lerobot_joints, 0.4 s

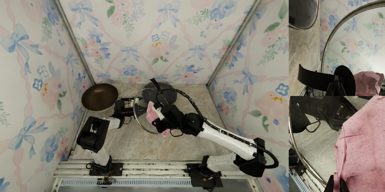R joints 58 78 76 -46 1 26, 199 14 247, 37 57 -74, 59 -75 -28, 9. L joints -15 97 39 53 65 -86, 326 59 189, 17 -98 -3, 2 -2 100, 6. Camera -118 78 882, 63 -1 -77, 1 -100 1
{"right_j1.pos": 58.5, "right_j2.pos": 77.9, "right_j3.pos": 76.5, "right_j4.pos": -45.6, "right_j5.pos": 1.4, "right_j6.pos": 25.8, "right_grip.pos": 9, "left_j1.pos": -14.9, "left_j2.pos": 97.0, "left_j3.pos": 39.3, "left_j4.pos": 53.1, "left_j5.pos": 64.6, "left_j6.pos": -85.9, "left_grip.pos": 7}

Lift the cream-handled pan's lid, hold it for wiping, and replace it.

{"right_j1.pos": 58.2, "right_j2.pos": 80.3, "right_j3.pos": 74.1, "right_j4.pos": -41.4, "right_j5.pos": -0.1, "right_j6.pos": 26.1, "right_grip.pos": 0, "left_j1.pos": -15.0, "left_j2.pos": 96.9, "left_j3.pos": 39.5, "left_j4.pos": 52.9, "left_j5.pos": 64.6, "left_j6.pos": -85.8, "left_grip.pos": 0}
